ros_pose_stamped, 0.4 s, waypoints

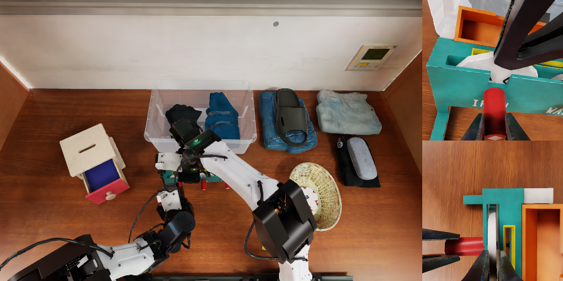R 317 81 107, -2 39 -92, 100 7 1, 6. L 274 83 72, 91 -2 -41, 7 -97 21, 16. Camera 60 -15 820, 47 -1 -88, 0 -100 1
right_pose: {position: {x: 0.3171, y: 0.0810, z: 0.1068}, orientation: {x: -0.669, y: -0.715, z: -0.140, w: 0.144}}
right_gripper: {position: 0.0055}
left_pose: {position: {x: 0.2745, y: 0.0833, z: 0.0718}, orientation: {x: 0.834, y: 0.088, z: 0.541, w: 0.071}}
left_gripper: {position: 0.0159}

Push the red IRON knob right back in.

right_pose: {position: {x: 0.3185, y: 0.0810, z: 0.1069}, orientation: {x: -0.666, y: -0.716, z: -0.142, w: 0.151}}
right_gripper: {position: 0.0280}
left_pose: {position: {x: 0.2744, y: 0.0839, z: 0.0710}, orientation: {x: 0.835, y: 0.088, z: 0.539, w: 0.069}}
left_gripper: {position: 0.0050}
